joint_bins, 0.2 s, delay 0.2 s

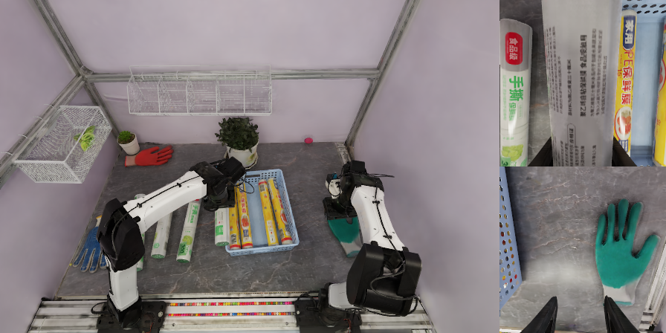R joints -13 82 66 -64 -4 -19, 277 -354 141, 20 3 -98, 10 -99 -1, 46. L joints -45 112 99 -65 -13 -48, 325 36 142, 29 1 -96, 8 -100 1, 47. Camera -114 -61 879, 63 -1 -77, -1 -100 0

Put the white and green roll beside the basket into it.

128 128 128 128 128 128 125 120 146 155 122 126 121 11
